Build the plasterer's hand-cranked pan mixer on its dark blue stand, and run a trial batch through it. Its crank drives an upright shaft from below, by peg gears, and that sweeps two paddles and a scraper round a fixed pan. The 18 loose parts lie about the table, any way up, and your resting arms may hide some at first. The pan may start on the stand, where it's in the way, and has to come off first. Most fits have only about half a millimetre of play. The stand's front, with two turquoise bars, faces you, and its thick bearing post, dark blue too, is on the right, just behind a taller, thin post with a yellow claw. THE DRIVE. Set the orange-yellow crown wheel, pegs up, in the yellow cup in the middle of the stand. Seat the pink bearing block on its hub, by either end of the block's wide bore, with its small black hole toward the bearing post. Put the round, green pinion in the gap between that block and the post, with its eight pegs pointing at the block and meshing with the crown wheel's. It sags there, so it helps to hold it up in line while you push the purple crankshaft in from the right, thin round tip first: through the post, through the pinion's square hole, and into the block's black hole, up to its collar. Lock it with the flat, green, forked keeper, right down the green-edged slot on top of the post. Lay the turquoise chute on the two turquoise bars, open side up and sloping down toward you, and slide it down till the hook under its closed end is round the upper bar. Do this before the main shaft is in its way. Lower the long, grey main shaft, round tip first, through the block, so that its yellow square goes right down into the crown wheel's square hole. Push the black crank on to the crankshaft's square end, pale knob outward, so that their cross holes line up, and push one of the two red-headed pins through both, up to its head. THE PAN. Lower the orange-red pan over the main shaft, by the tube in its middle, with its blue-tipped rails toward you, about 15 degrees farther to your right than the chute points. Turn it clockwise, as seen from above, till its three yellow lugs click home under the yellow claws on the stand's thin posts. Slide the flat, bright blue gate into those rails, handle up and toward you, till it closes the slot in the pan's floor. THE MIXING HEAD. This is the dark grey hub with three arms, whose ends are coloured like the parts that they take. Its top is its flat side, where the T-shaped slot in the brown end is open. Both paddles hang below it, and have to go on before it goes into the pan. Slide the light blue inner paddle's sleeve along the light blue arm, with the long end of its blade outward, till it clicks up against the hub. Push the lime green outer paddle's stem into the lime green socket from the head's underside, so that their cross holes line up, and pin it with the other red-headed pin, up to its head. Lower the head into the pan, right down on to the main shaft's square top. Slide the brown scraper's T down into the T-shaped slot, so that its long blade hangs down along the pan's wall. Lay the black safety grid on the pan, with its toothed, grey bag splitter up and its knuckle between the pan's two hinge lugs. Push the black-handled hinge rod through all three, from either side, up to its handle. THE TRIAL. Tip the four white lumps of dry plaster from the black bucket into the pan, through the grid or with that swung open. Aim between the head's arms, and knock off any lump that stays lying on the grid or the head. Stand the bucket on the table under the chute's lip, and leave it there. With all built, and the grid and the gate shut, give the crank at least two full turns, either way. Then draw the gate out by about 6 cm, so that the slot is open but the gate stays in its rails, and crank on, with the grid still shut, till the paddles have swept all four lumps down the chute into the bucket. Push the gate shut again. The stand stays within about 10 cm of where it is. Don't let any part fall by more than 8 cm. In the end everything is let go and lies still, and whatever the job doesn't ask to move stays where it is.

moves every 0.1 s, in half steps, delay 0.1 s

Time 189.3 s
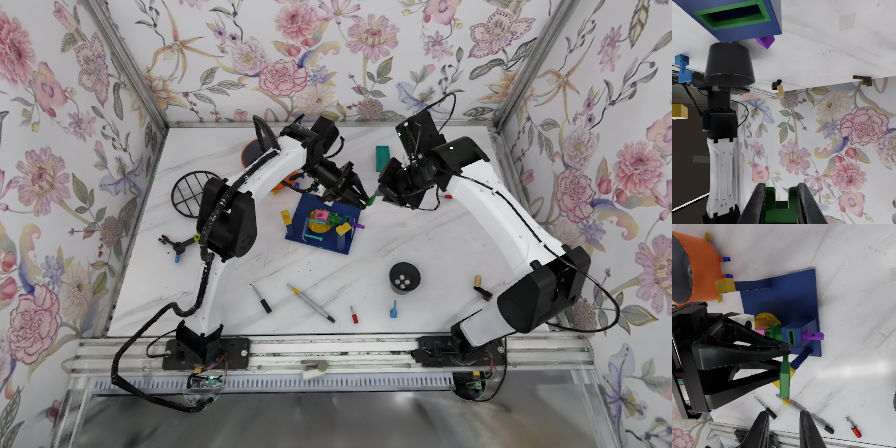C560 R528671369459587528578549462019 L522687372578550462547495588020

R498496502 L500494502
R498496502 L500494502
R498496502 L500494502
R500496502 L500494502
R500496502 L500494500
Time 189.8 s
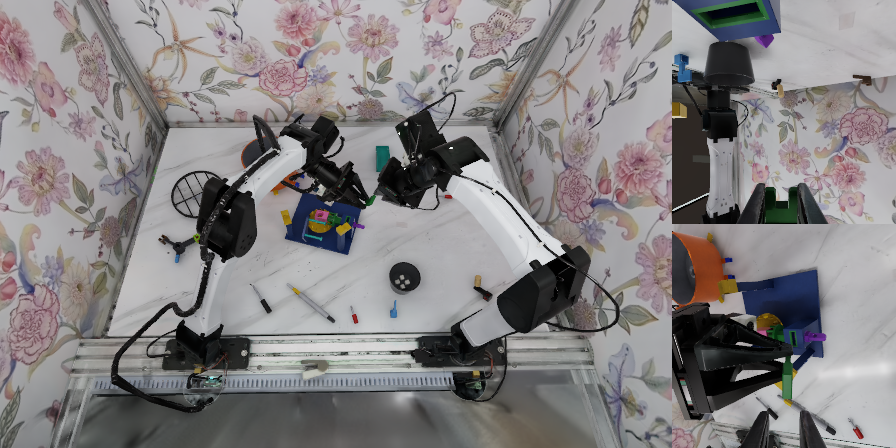C560 R528670369459587528578550462019 L522686372578550462547494588020

R500496500
R500496500
R500496500
R500496500
R500496500
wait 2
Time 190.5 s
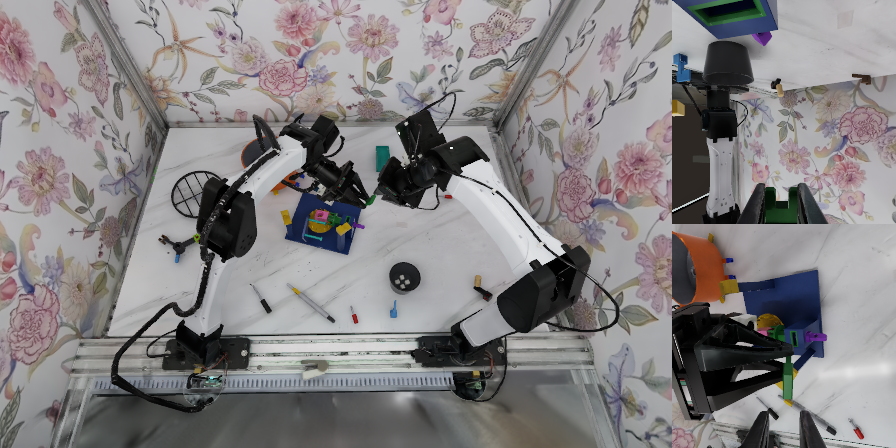C560 R528670370459586528578550462019 L522686373578550462547494588020

hold
R496508501499502496513
R492518501499502492514
R491526505499504492508
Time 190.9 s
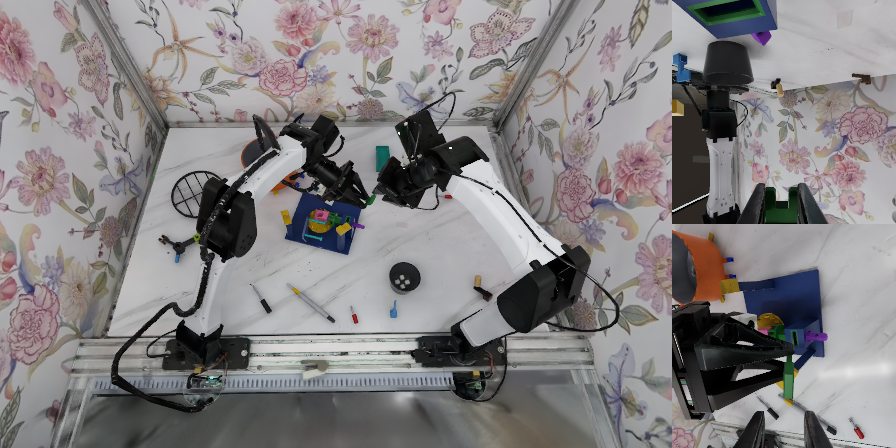C560 R527670369458586528578550462025 L522686373578550462547494588020

R492534513499504492500
R496540517501506494500
R496546515499504494500 L498504500
R495548511497504494500 L498504500
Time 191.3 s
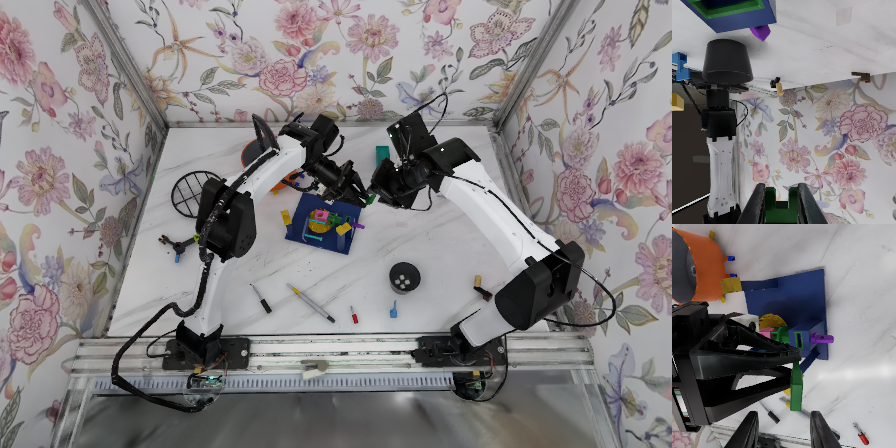C560 R524672370459587529579549463032 L522685372578550463547493588020

R496546513497504494500 L498504500
R499538510497504494500 L498504500
R503530506497504494500 L498504500
R506524503499504494500 L500504500
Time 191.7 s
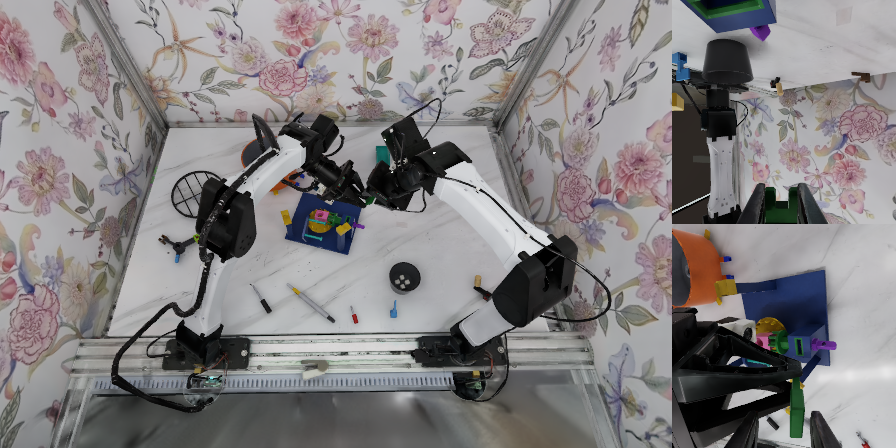C560 R523676372459587529579549463032 L522685372578550463547493588020

R508524499497502494500 L498504500
R508524499497502494500 L500504500
R510522497497502494500 L500504500
R508520497497502494500
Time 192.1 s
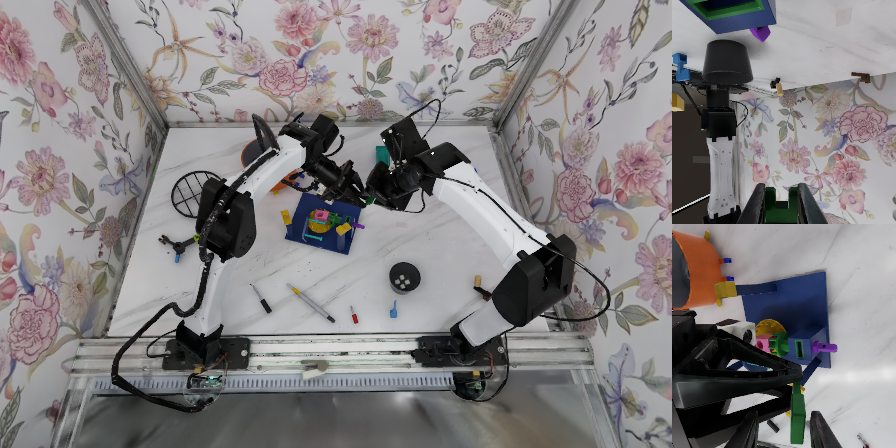C560 R523677372460587529579549463032 L522685373578550463547493588020

R506510499
R502504502
hold
hold
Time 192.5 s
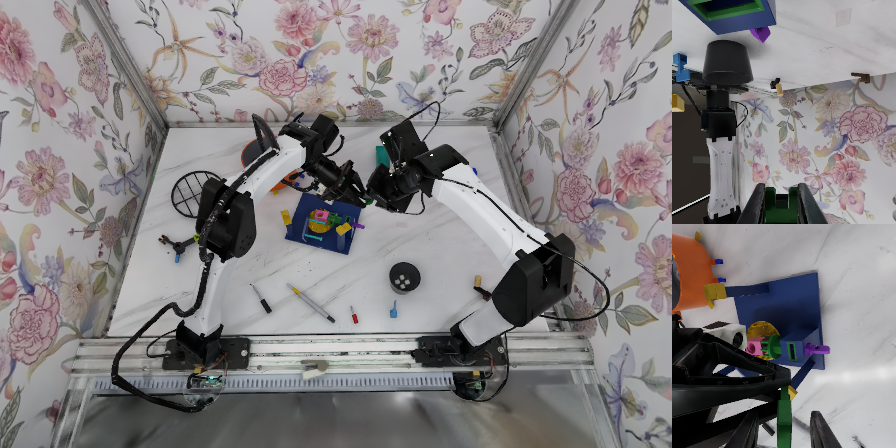C560 R524679372462588529580547462032 L522685373578550463547493588020

R500502500500500500467
R500502498498500500467
R500502498500500500488
R500500498500500502494
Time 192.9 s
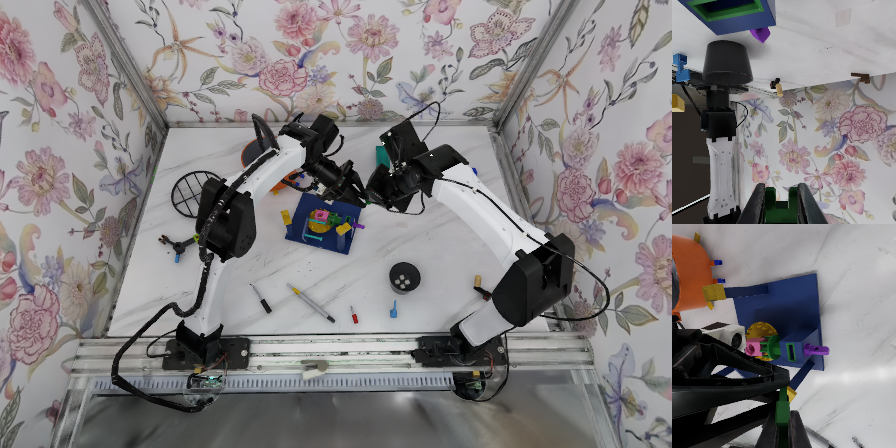C560 R524679372462588529580547462007 L522685373578550463547493588020

R500500500500500502494
R500500498498500500494
hold
hold
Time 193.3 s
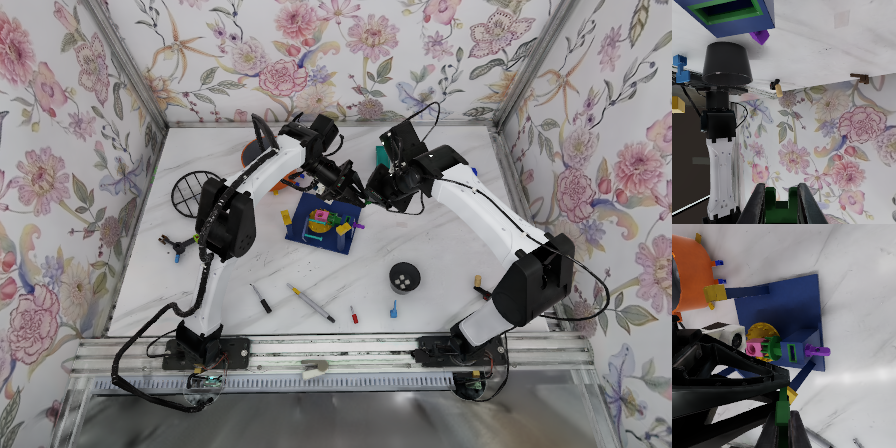C560 R523679372462588529580547462007 L522686373578550463546493588020

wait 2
L500502500498500500514
L500502500498500500511
L500502500500500500509
hold
R498494502
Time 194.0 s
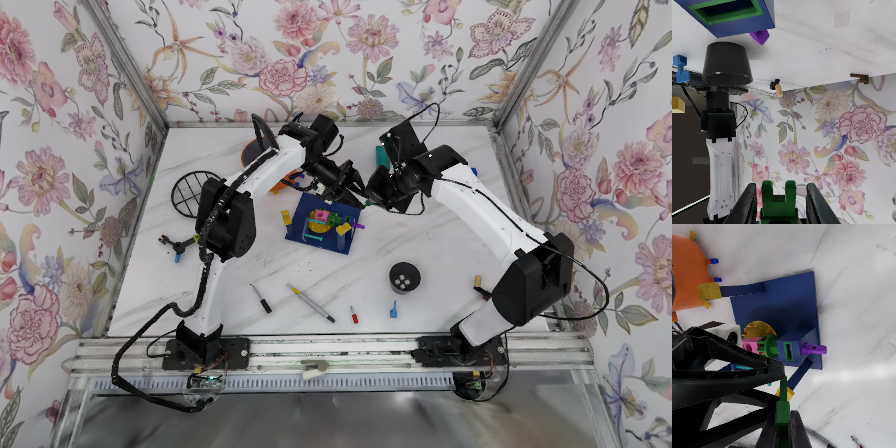C560 R524680371463589528580546461007 L522686373578550463546493588031

R499494504
R499494504 L489496506
R499494504 L477488511
R499494504 L481488511
R499494504 L474484514
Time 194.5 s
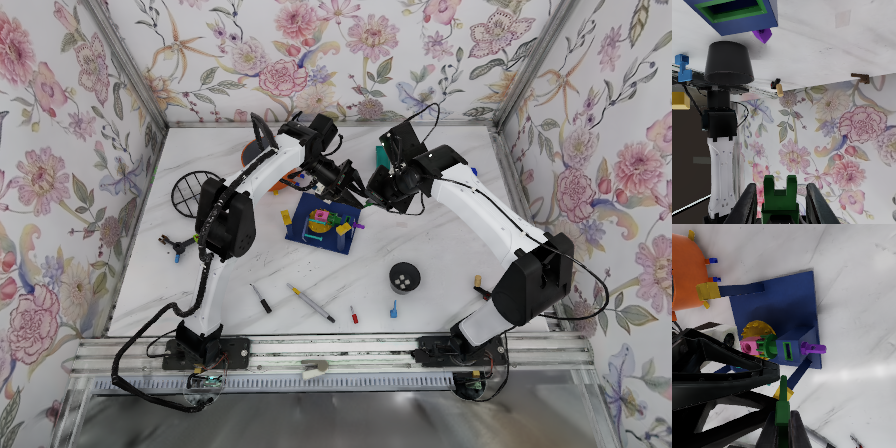C560 R524680371463589528580546461007 L521684373578550463546493588031

R498496502 L469486512
L473488510
L475492511
L481498507
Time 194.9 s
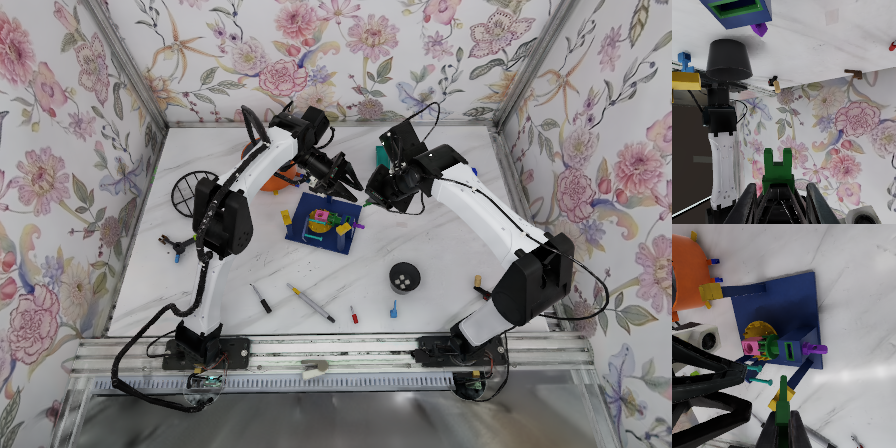C560 R524679372462588528580546461007 L517681375579551465546491588031

L483500506
L486502504
L490502503
L494504501
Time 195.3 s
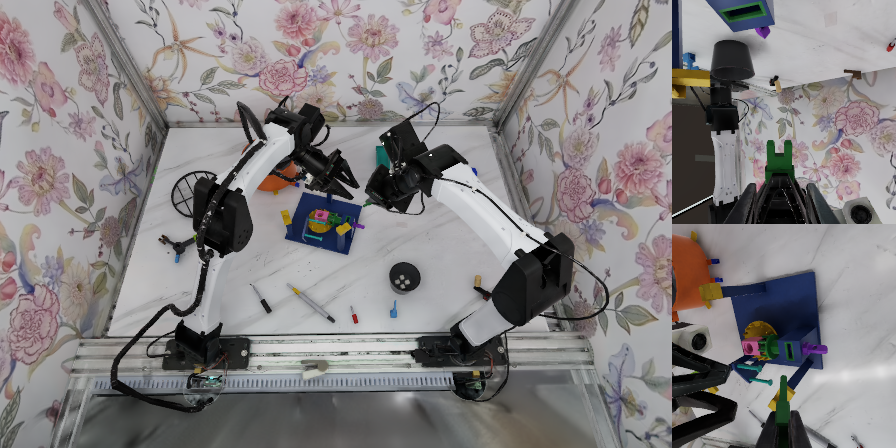C560 R524679372462588528580546461007 L515680376578551464546491588031

L498504502
L499504504
L499504504
L499504504
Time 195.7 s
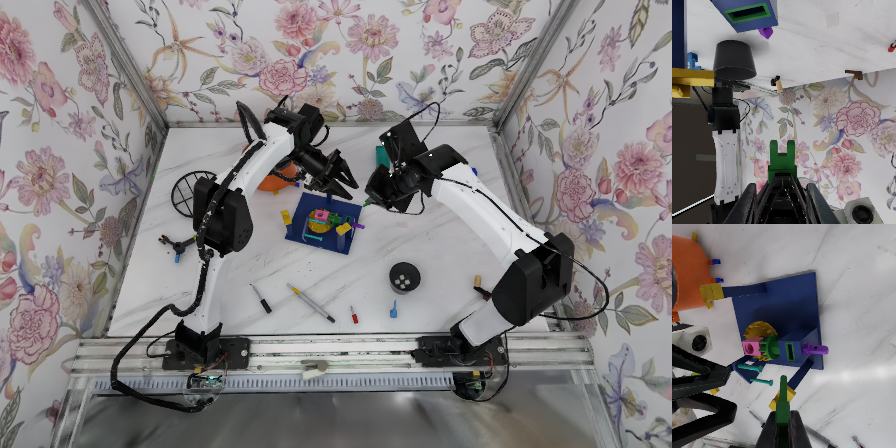C560 R524679372462588528580546461007 L514680376578551464546492588031

hold
hold
hold
hold
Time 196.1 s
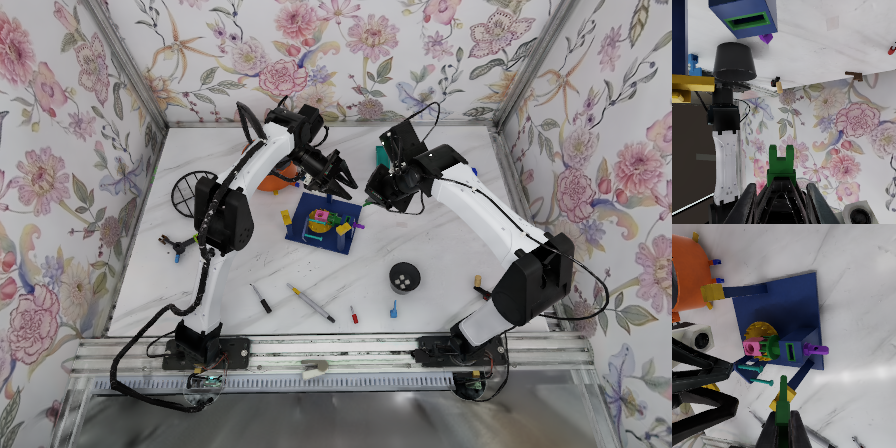C560 R524679372462588528580547461007 L514681377578551463546493588031

hold
hold
hold
L490494513510502499500
L480486529520502497500
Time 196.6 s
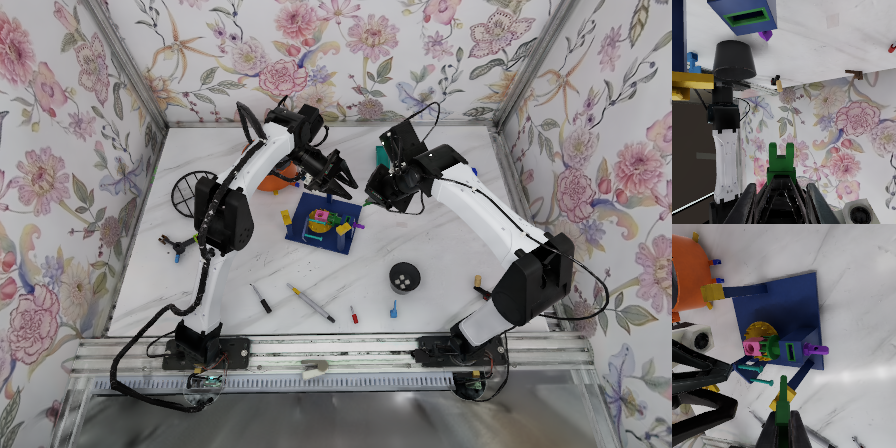C560 R524679372462588528580547461007 L514680377578550463547492588030

L449478541540506501500
L421476545555508507500
L392482534571514519500
L372476523584518527500
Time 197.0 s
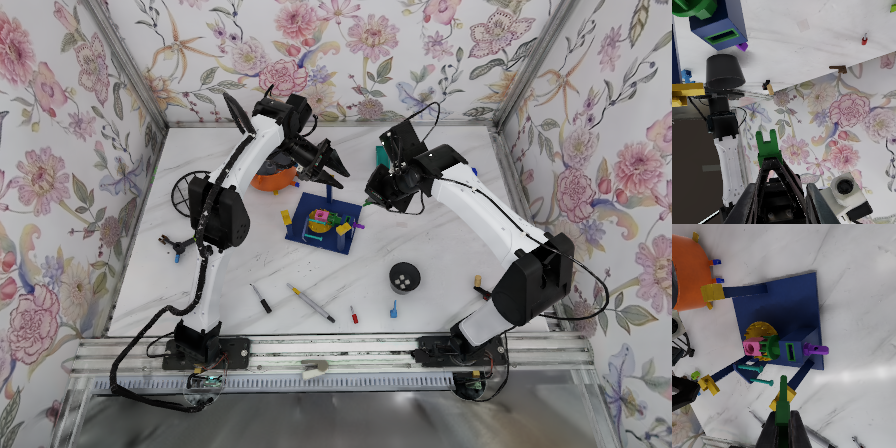C560 R524679372462588528580547461007 L507678384579554471547476585030

R491500505497498494494 L355464503594524536500
R479500509492494489494 L347458490597530544500
R464508519485490476494 L342468482596534552500
R464526521475490463494 L340486479590536559500
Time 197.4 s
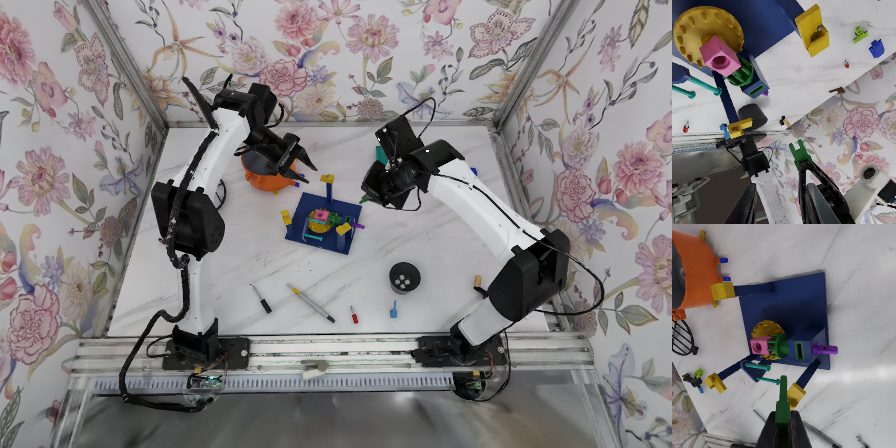C560 R520677374462588528581546463007 L486673384569571488559454567030

R469552510469486450494 L337504469581538566500
R477570495464484442494 L334508467578540570500
R495582474464482440494 L335512459572542575500
R507586463464482440494 L337512455567542578500
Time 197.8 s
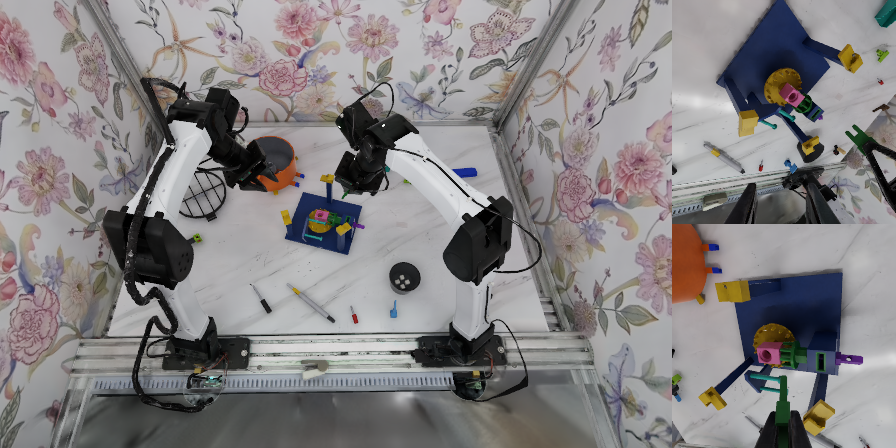C560 R510680379473595518588531465007 L465673377551586503577452543030

R529580458469488452494 L349516453557540577500
R538566465477492463494 L357516456548538576500
R541552472484496474494 L378518464537532570500
R536550479489498479494 L393518470530528563500
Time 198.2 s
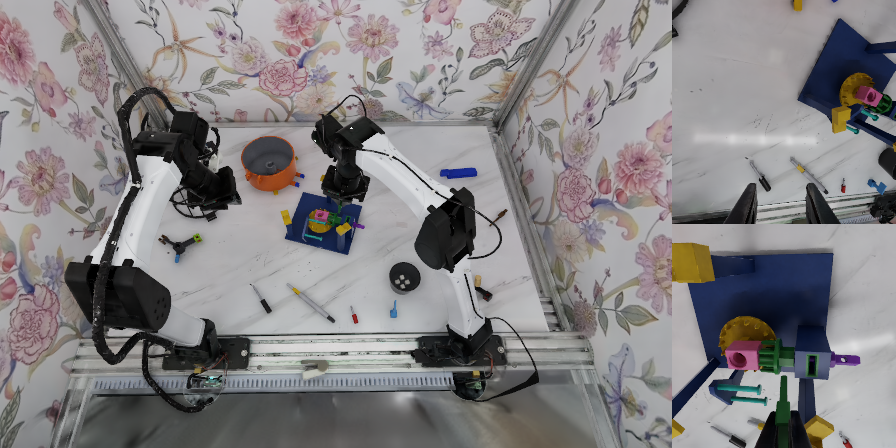C560 R506691377491599505595511470007 L444675366526595518594471517030

R530542484492498483494 L415512483525520551500
R523526491494498487494 L430508491522516544500
R519512493497498490494 L450500505518510532500
R521510491497498490494 L463498511517506524500
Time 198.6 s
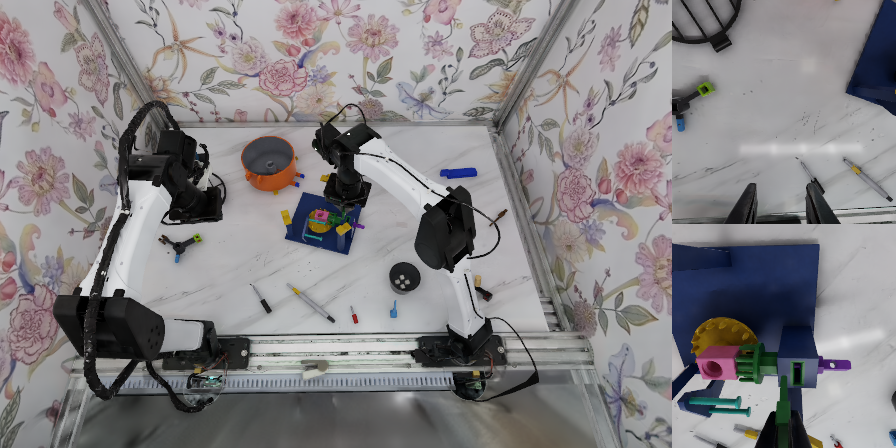C560 R509696375495600501595505470007 L432679359508597524600491502030

R521510491497498490494 L472496516515502518500
R523510489494498489494 L476496513514498516500
R519506491497498490494 L478494513514498514500
R517502492497500492494 L479494511512498515500
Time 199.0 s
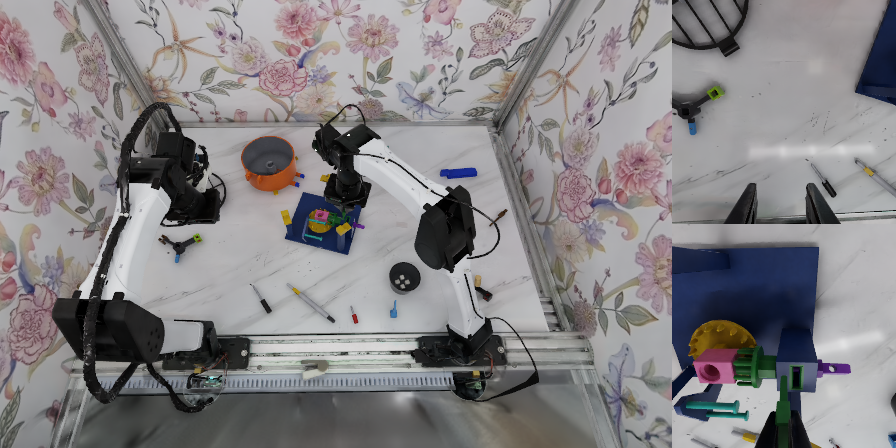C560 R509697375497600502596504471007 L430679359505597525600495499030

R513502492497500494494 L483492510511498511500
R509502493 L487494508507498507500
R505500495 L493498505505498505500
L496502503
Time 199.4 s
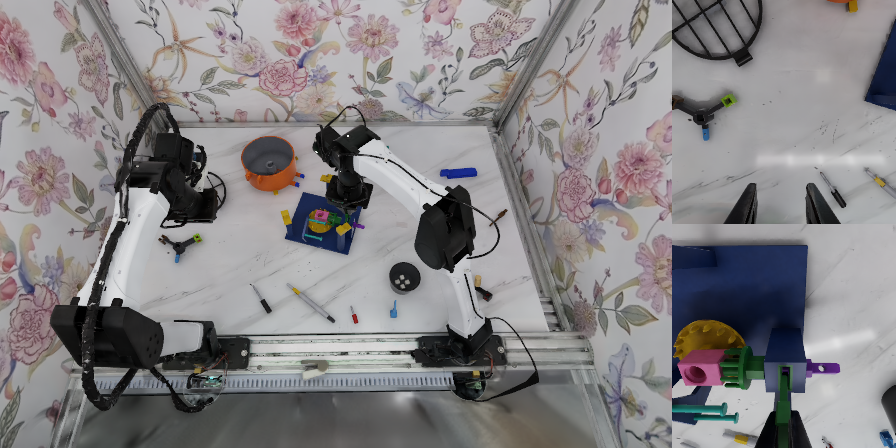C560 R511698374500600500596500471007 L428678360500595530600500500030

R500496500
R498494500
R498494500
R498496500
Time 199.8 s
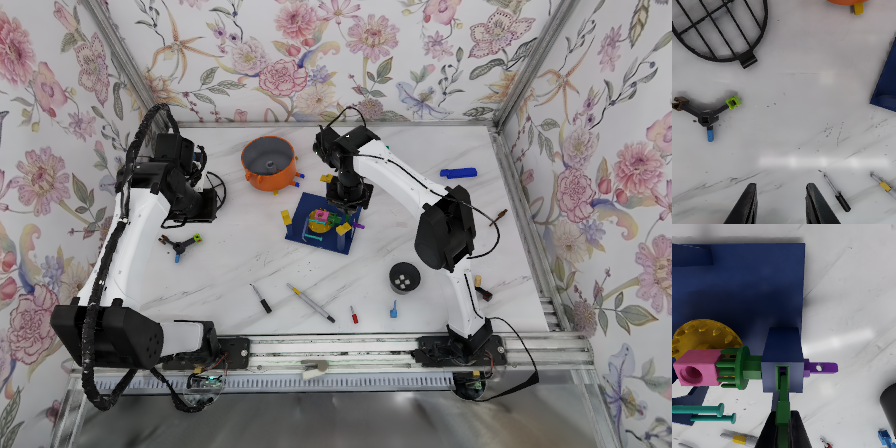C560 R511698374500600500596500471007 L427678361499595531600501501030

R498496502
R498496502
R498496502
R498496502
R498496502
R498496502
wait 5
R496496501
R494496499504498499494
R494496499506498497494
R496498499507498495494
R496498499507500495494
R496500501508500497494
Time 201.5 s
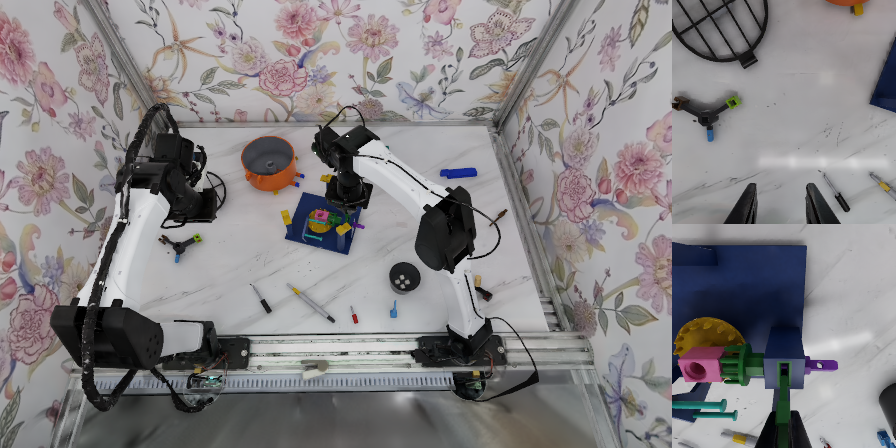C560 R511697374501600502596500472007 L427678361499595531600501501030

R498502502506502497494
R500506502
R502508500
R502510498
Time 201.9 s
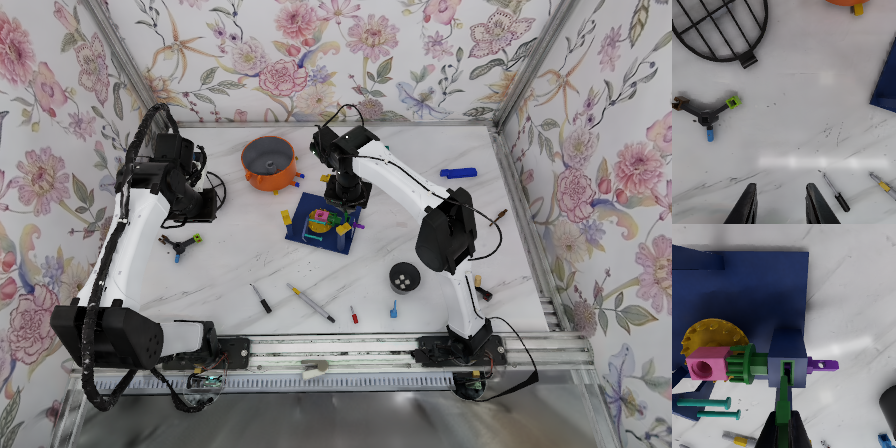C560 R510696374501600505596500472007 L427678361499595531600501501030

R502508498
R500504498
hold
hold
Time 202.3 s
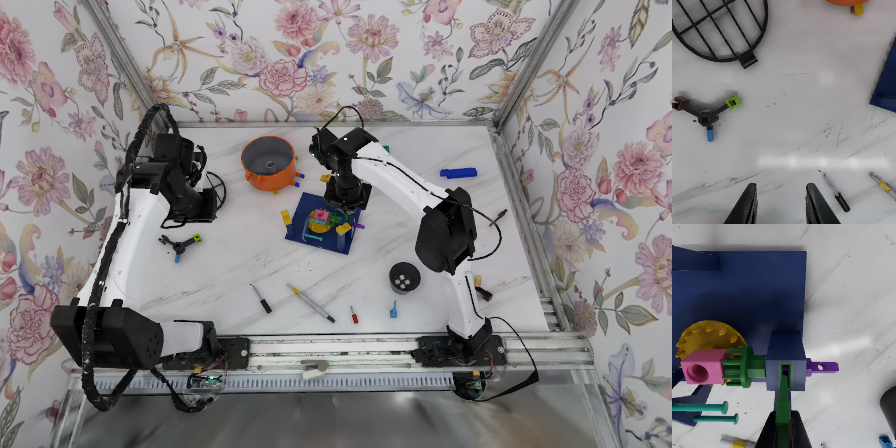C560 R510697374502600505596499472007 L427678361499595531600501501030

R500506500
R500512500
R500518500
R500516500
R498514502
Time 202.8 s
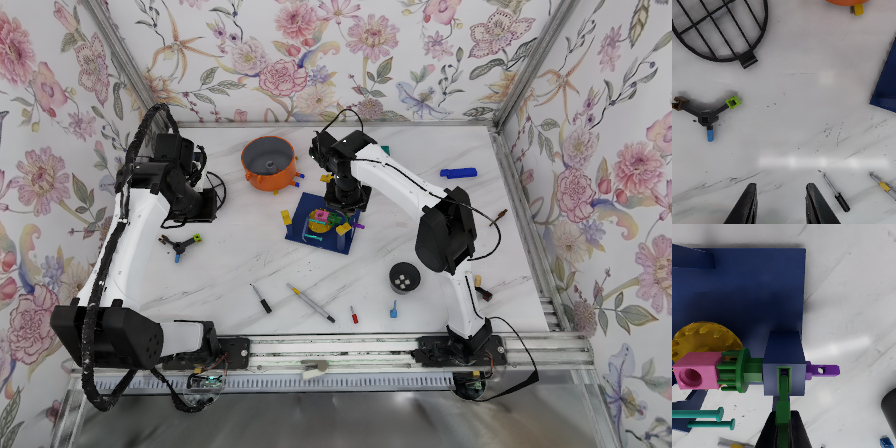C560 R511699374503600504596498472007 L427678361499595531600501501030

R498512502
R498514500
R498516498
R498516500
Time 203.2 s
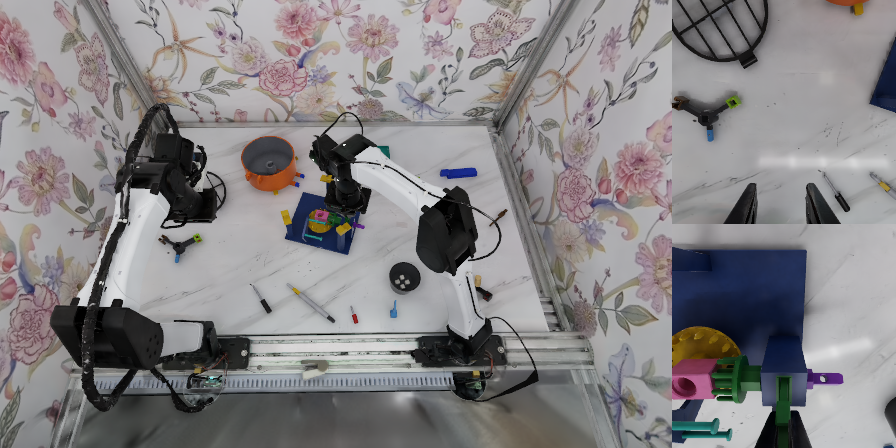C560 R511701374503600505596499472007 L427678361499595531600501501030

R498516498
R498516498
R498516498
R498516498
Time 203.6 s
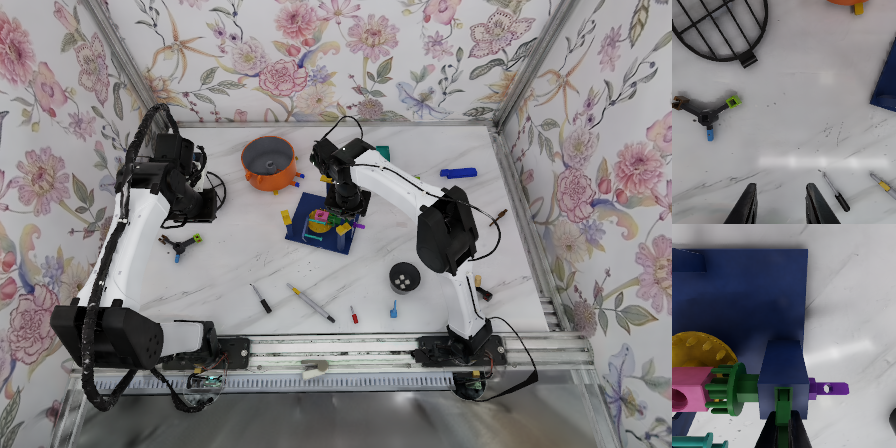C560 R511704374503600506596499472007 L427678361499595531600501501030

R498520498
R498526498
R498530498
R498530498
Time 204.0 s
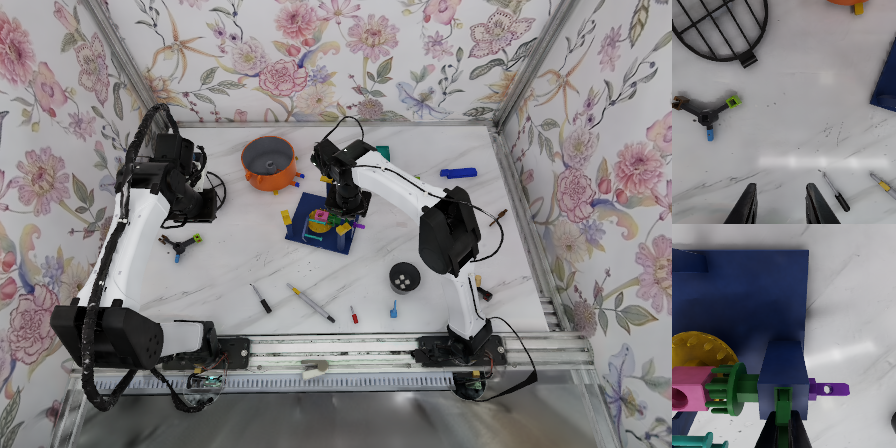C560 R511704374502600507596500472007 L427678361499595531600501501030

R500500500500500500494
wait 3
R500500500
R498498500502500498494
R498496500
R498496502504500497494
R496494503
R496494503506500497494
R496494503506500497494
R496494503506500497494
R498494502
R499494504
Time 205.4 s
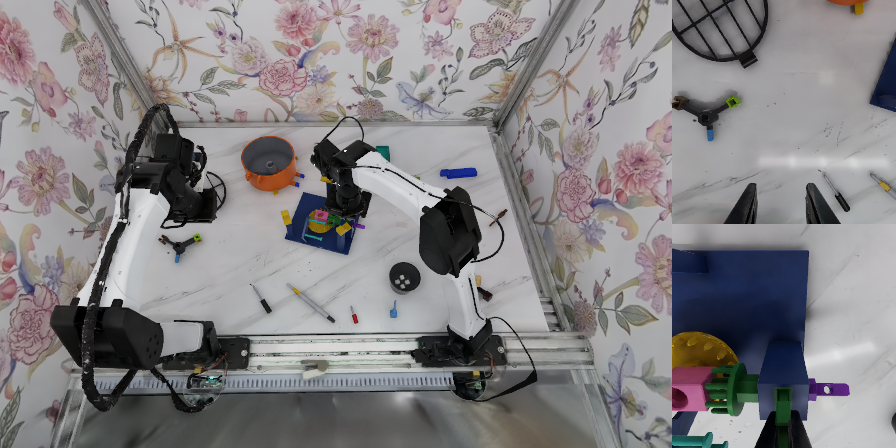C560 R511704374502600507596500471007 L427678361499595531600501501030

R499494504
R499494504
R499494504
R499494504
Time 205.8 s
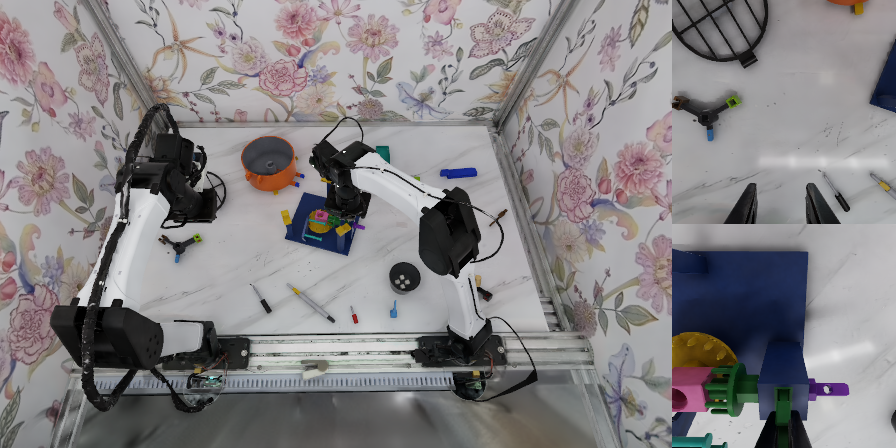C560 R511704373503600508596499471007 L427678361499595531600501501030

R499494506
R499494506
R499500506
R499506506
R499510506
R499516506
R499522506
R499526506
R499532506
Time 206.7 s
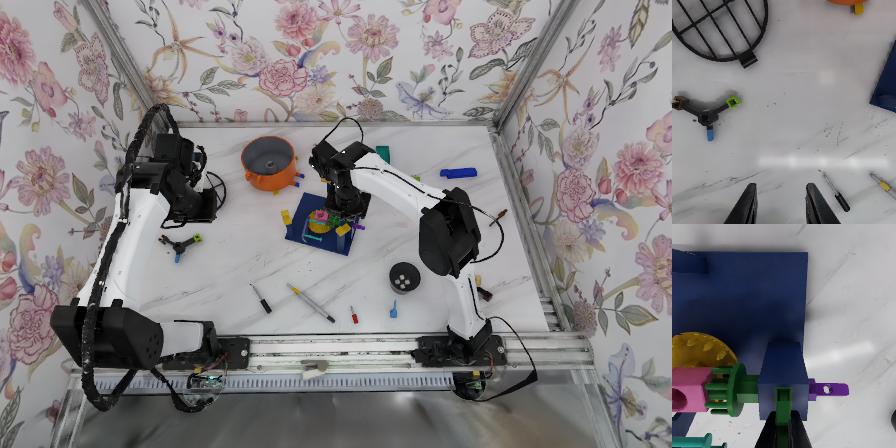C560 R511704373504600508596499471007 L427678361499595531600501501030

R499536506
R499536506
R499536506
R499536506
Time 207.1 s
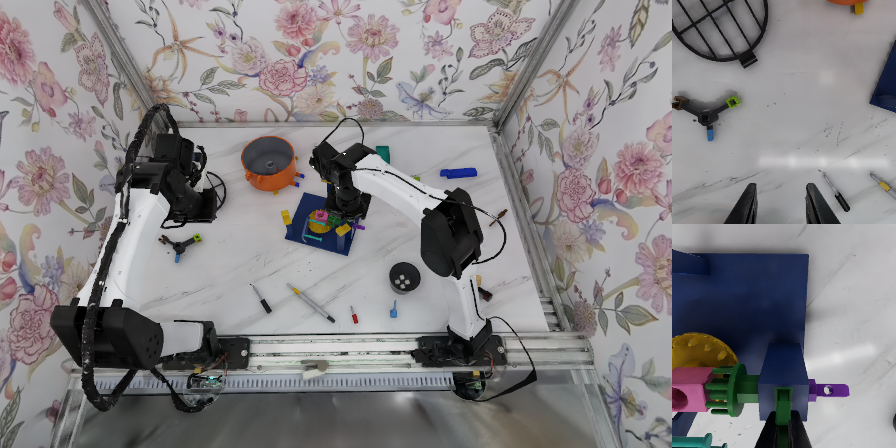C560 R511704373503599510596500471007 L427678361499595531600501501030

R499536506
R499536506
R499536506
R499536506
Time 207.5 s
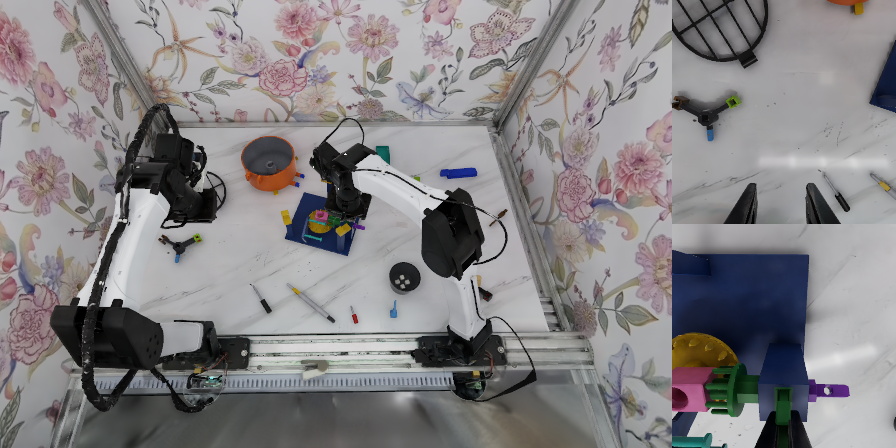C560 R511704373503599510596500471007 L427678361499595531600501501030

R499536506
R499528506
R499520504
R498514502
R500506502498500500494
R500500502
R500494500
R500494500
R500494500
R500494500
R500494500
R500494500
R498494500
R498494502
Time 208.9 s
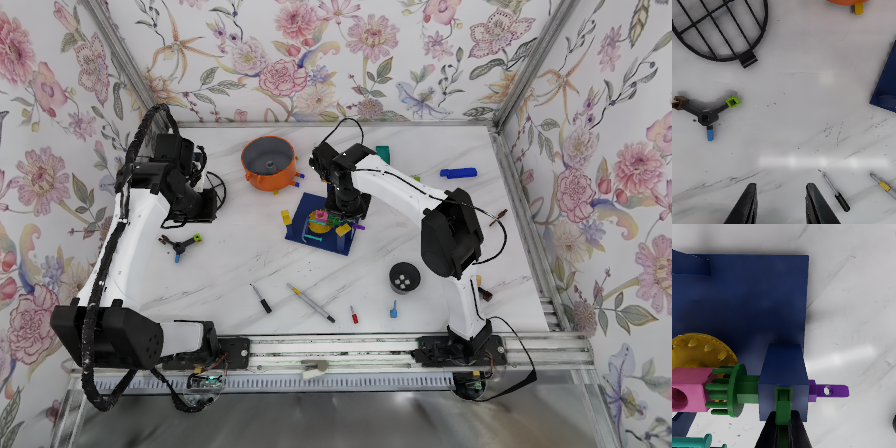C560 R511704373504599510596500471007 L427678361499595531600501501030

R498494502
R498494502
R498496500
R500508500
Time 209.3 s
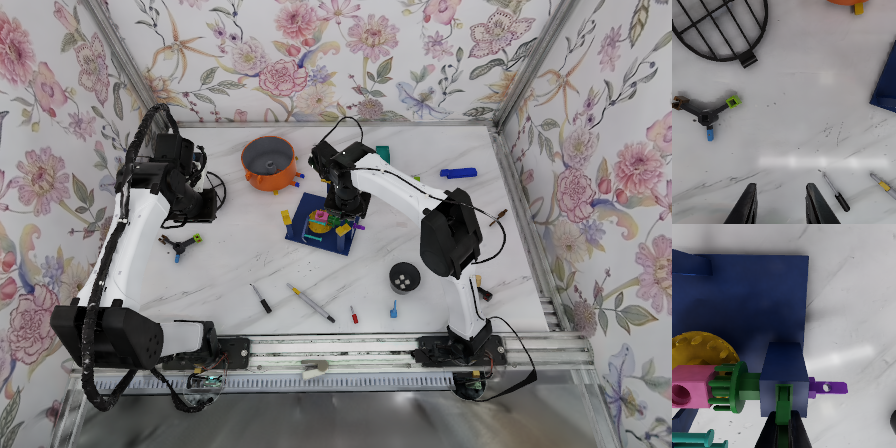C560 R511703373504599510596499471007 L427678361499595531600501501030

R500518500
R500524500
R500530500
R500534500
R500536500
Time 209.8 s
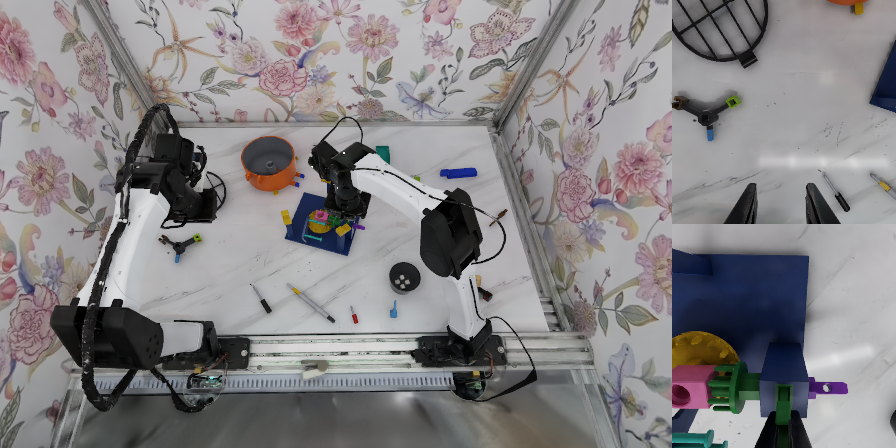C560 R511703373504599510596499471007 L427678361499595531600501501030

R500538500
R500544500
R500544500
R500544500
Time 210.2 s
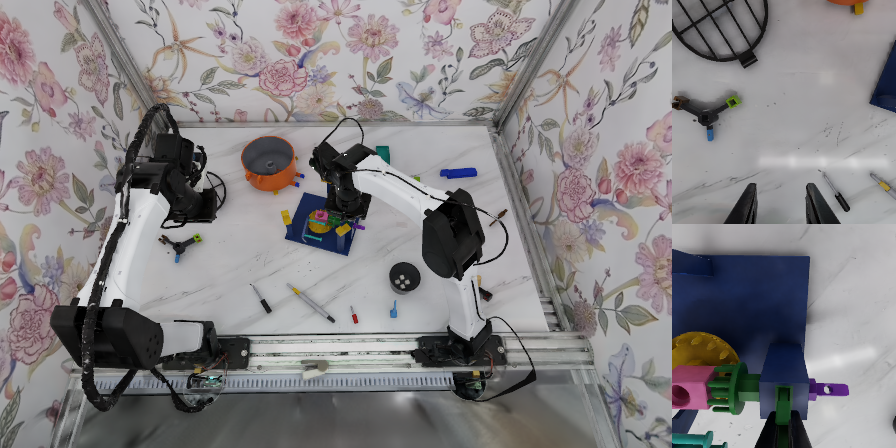C560 R511703373503599511596501471007 L427678361499595531600501501030

R498544500
R500500500500500500494
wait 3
R500500500
R500498500502502498494
R500496502
R500494502503502496494
R500494502505502495494
R500492502505504495494
R500492502505504495494
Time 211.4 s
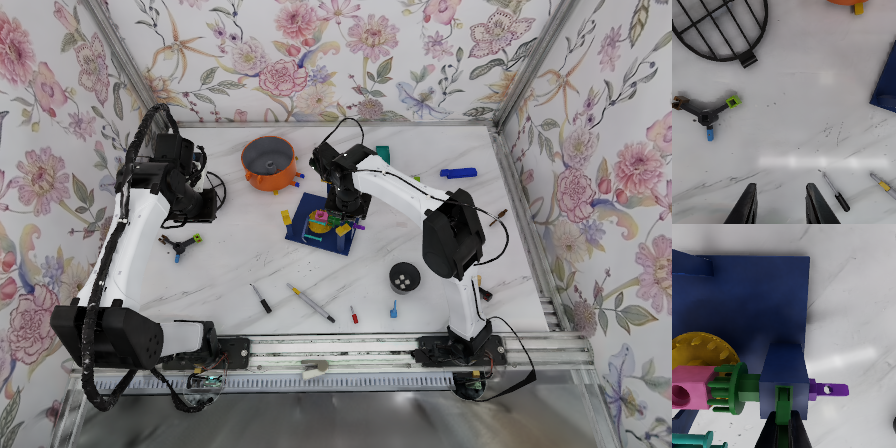C560 R511703373503599512596501471007 L427678361499595531600501501030

R500492502505502495494
R500492502506502497494
R500492502506502497494
R500492502506502497494
